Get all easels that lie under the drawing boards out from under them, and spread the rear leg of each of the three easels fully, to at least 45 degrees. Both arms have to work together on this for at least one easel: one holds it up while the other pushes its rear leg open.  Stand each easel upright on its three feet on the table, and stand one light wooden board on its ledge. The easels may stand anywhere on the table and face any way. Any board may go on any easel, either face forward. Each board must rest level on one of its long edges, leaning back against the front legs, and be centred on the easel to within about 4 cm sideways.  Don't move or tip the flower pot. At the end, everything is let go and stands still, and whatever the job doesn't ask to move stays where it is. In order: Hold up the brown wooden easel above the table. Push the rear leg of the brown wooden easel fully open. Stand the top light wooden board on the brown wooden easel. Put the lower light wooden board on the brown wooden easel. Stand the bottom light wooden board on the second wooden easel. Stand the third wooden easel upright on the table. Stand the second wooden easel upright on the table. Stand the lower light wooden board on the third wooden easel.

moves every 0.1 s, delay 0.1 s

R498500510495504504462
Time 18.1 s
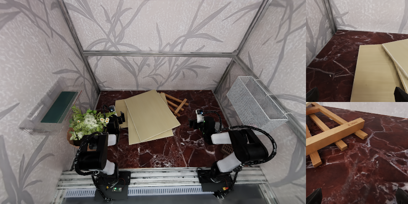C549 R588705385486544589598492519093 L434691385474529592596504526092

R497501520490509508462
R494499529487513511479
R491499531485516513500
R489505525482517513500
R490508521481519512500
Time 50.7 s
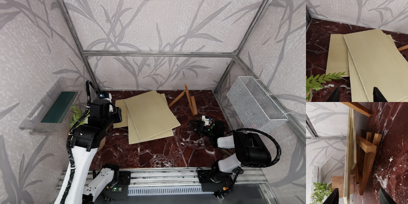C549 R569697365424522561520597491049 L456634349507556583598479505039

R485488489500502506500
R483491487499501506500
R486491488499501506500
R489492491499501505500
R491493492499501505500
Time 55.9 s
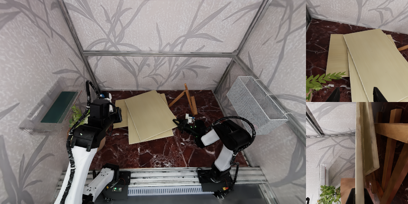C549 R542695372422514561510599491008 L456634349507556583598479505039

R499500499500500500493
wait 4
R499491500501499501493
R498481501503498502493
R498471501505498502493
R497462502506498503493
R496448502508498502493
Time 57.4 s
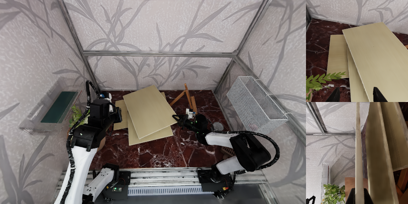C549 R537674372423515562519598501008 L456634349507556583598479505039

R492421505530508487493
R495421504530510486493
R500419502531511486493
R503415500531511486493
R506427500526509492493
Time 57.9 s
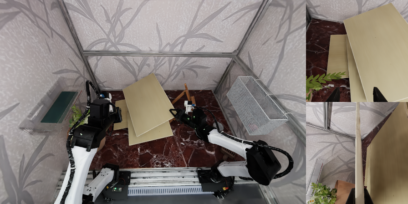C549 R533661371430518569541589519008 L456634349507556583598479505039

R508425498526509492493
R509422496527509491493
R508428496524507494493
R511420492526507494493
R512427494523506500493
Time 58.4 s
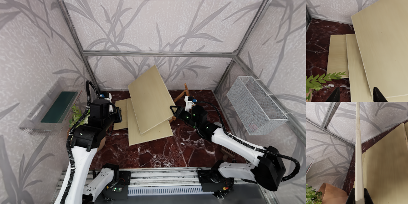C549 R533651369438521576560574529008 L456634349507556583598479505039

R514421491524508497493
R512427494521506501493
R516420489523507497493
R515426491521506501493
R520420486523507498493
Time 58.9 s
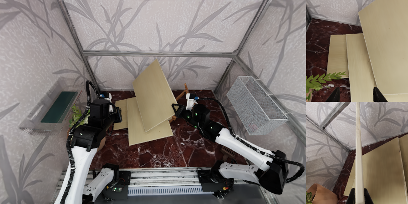C549 R535644367444521580571562533008 L456634349507556583598479505039

R517427490521506501493
R523422485522508498493
R521429488520506501493
R527423483521508498493
R523430487519507502493
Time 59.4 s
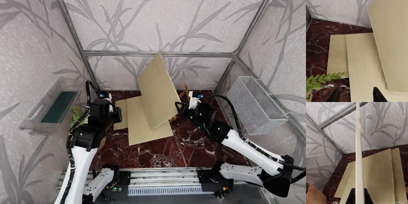C549 R539635363449520584580548536008 L456634349507556583598479505039

R530425482521509498493
R526433486518507501493
R533428480519509497493
R528435485517507501493
R535430480519509498493
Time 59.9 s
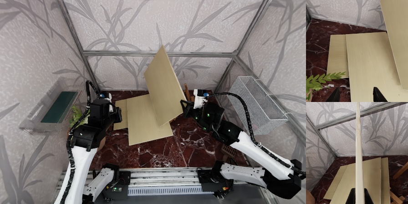C549 R544624358456518588587532537008 L456634349507556583598479505039

R543425476520511495493
R538433480517510497493
R544429478517512496493
R550430478517514494493
R542442482514512495493
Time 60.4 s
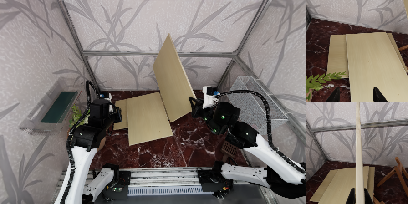C549 R552610351464513593593513534008 L456634349507556583598479505039

R547443483513514494493
R552444484512516491493
R554446486510519488493
R555450490508520487493
R548466499504522485493
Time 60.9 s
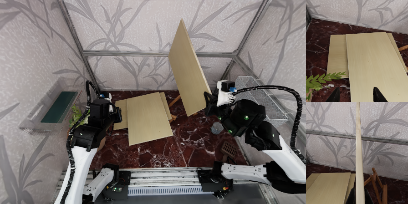C549 R565594346479508597597493522008 L456634349507556583598479505039

R540482507500522483493
R528501517496520483493
R517515525493518483493
R513514521494514488493
R511514519494511493493
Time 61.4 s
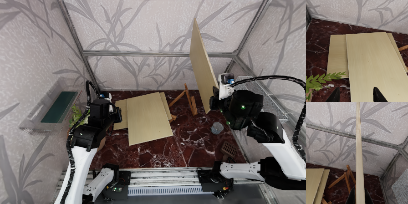C549 R571597354503518598595469503008 L456634349507556583598479505039

R512512519495510497493
R516508520497510500493
R515511523497511502493
R510514525496510502493
R508512521498508503493
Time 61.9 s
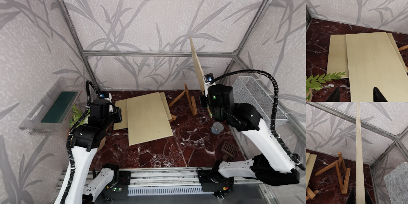C549 R571608363515530594591459499008 L456634349507556583598479505039

R508515523497508503493
R510516524497509504493
R511508519500508505493
R511509519500508504493
R511506516501507505493
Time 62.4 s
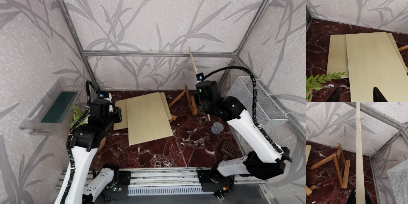C549 R571619372521540589590456498008 L456634349507556583598479505039

R512504517502508505493
R511500514503507504493
R510498512504507504493
R509495511505506505493
R511493510506507505493
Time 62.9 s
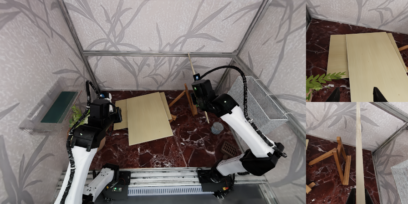C549 R572625377524545586590456498008 L456634349507556583598479505039

R511493510506507504493
R510492510506507504493
R510491510507506504493
R510490511507506504493
R511489510507506504493
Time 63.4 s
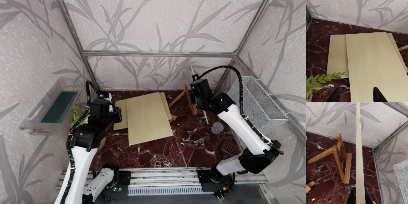C549 R572628379525548584590456498008 L456634349507556583598479505039

R511488510507506504493
R510488510507506504493
R510488510507506504493
R511488510507506504493
R511488510507506504493
R510488510507506504493
R510488510507506504493
R511488510507506504493
R511488510507506504493
R511488510507506504493
R510489504507506503493
R509489499507506503493
R509490495507506503493
R510489495507506503493
R512487493508506503493
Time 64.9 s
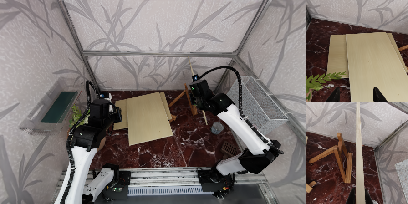C549 R572631378526549583590457498008 L456634349507556583598479505039

R511481491509506503493
R511480488509506503493
R512477487510506503493
R514477486510507502493
R516478488510507502493
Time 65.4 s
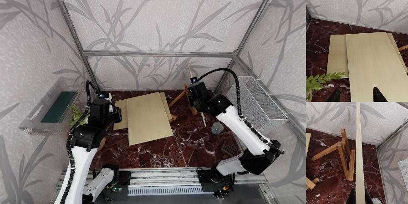C549 R570632376523550583591459499008 L456634349507556583598479505039

R518478491509508501493
R519478494509508501493
R518478495509508500493
R518477496510508501493
R518477496510508501493
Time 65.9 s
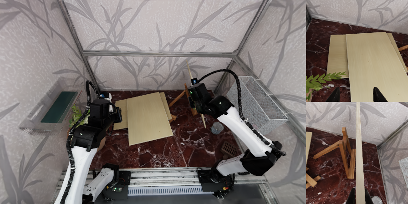C549 R570632375523550583591459499008 L456634349507556583598479505040

R516478496509508501493
R513483498508507500493
R508489501505505500493
R503494503503502500493
R500497503
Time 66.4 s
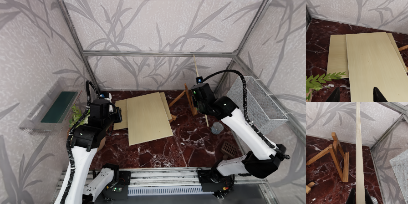C549 R575627373529544585591460490008 L456634349507556583598479505040

R499498502
R499499501
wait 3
R485507503498498500493
R472514505497497500493
R467521508497497501493
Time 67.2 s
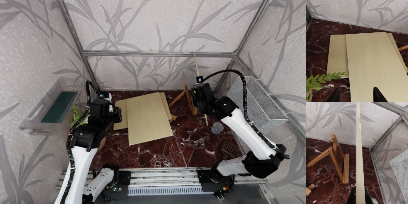C549 R573627374528543586591461490008 L456634349507556583598479505040

R465528508497497501493
R473529507
R480530507
R488528507
R494525508
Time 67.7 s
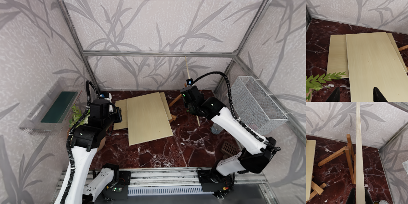C549 R563634376524545586592462494008 L456634349507556583598479505040

R498523508
R500522509
R502524509
R504523509498500498493
R503518506
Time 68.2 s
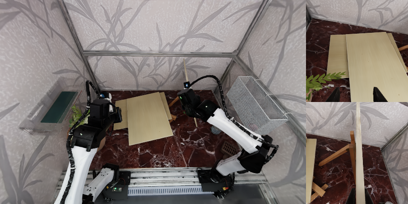C549 R563641379525545586592462493008 L456634349507556583598479505040

R501515505
R499514504499499499493
R499516504
R500515503497499498493
R499514502497499497493
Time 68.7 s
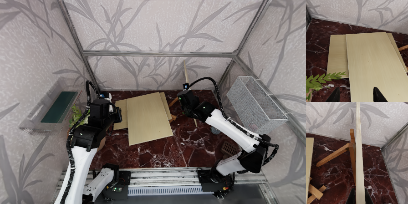C549 R563644381526544586592461492008 L456634349507556583598479505040

R497514503497499496493
R496516503497499496493
R496516502497499496493
R498517502497499496493
R499515501497500496493
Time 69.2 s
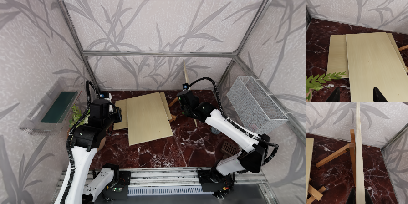C549 R562644381526543586591460493008 L456634349507556583598479505040

R499514501497500497493
R499513501497500497493
R500513501497500497493
R500512501497500497493
R499509500498500498493
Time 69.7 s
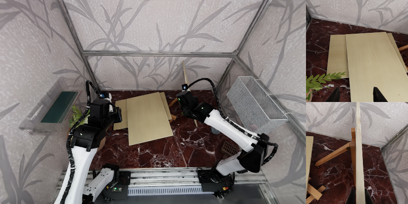C549 R562646382526544586591459493008 L456634349507556583598479505040

R500507499
R500507499
R501507499
R501506499497500499493
R500506499497500499493
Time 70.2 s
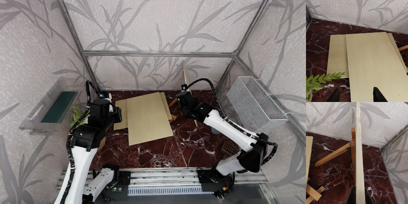C549 R562646382527543586591458493008 L456634349507556583598479505040

R500506499
R500506498
R500505498
R500505498
R500505498
R500505498
R500505498
R500505498
R500505498
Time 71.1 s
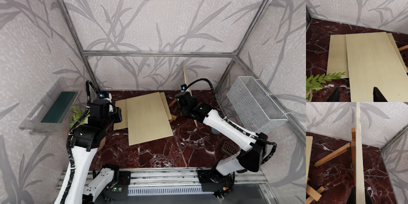C549 R562646382527543586590458492008 L456634349507556583598479505040

R500504498
R500504498
R500504498
R499504499
R499504499
R499504499498499499529
R499504499498499499529
R499502500499499500521
R497493503504499502500
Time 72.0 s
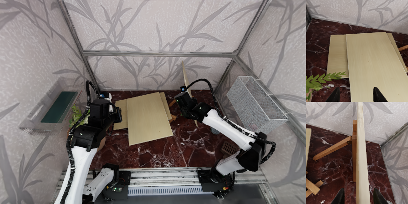C549 R563650380528548583589454496035 L456634349507556583598479505040

R498489504506500503500
R498489504506500503500
R494483492505500502500
R492478478504500502500
R491473467504501501500
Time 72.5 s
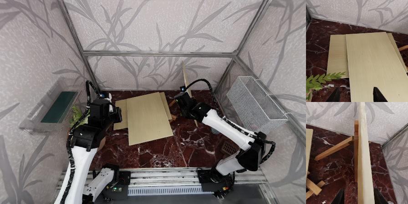C549 R561650380527547584590456496035 L456634349507556583598479505040

R490467460504501501500
R493463460505501500519
R495463461504500498519
R492466469505494494510
R488468476507489490500
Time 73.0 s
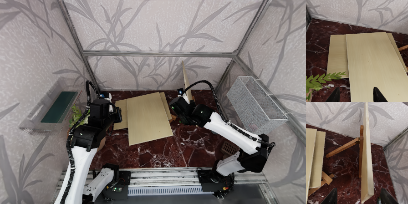C549 R552638365519544588590457502053 L456634349507556583598479505040

R480484486506486486500
R471497493505484483500
R475504499503489486500
R472512501502489485500
R468516502502489485500
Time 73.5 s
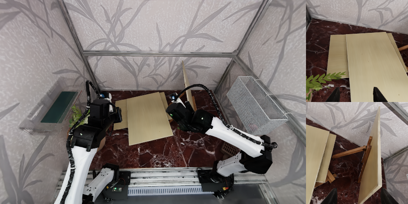C549 R544637362511540591582445514053 L456634349507556583598479505040

R470519501502490485500
R468523501501489484500
R467524500502488484500
R471520499502490486500
R468523497502489486500
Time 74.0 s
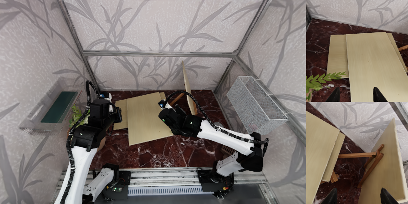C549 R534648362505539592567430526053 L456634349507556583598479505040

R466525496503488485500
R471522495503489487500
R469523493503488486500
R467522491504487486500
R470519491504489488500
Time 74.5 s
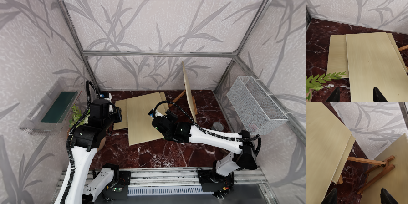C549 R523657360498538593550420534053 L456634349507556583598479505040

R468522488505488487500
R467522487505488486500
R470518487505489488500
R469518484506489488500
R469519482508488488500
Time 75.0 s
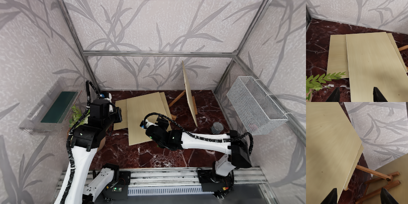C549 R512667355489536593530413538053 L456634349507556583598479505040

R472517482508489489500
R471518479508489488500
R470517477508489489500
R471516477508489490500
R473519473508489489500
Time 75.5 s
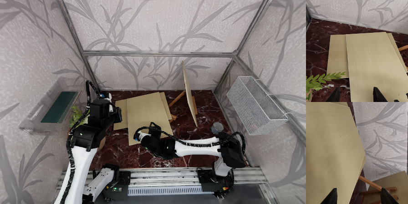C549 R501675347478532592511407535054 L456634349507556583598479505040

R474520472509489489500
R474520470509490490500
R475523470509490490500
R477525472509491490500
R480526474509492491500
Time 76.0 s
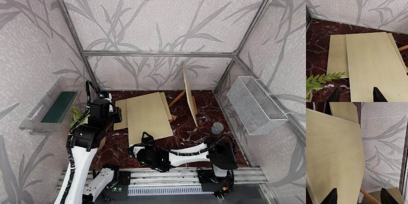C549 R491686335467528590491404527054 L456634349507556583598479505040

R485519481507494493500
R489517486506496495500
R491514489505497496500
R492516490505498496500
R494518490504498495500
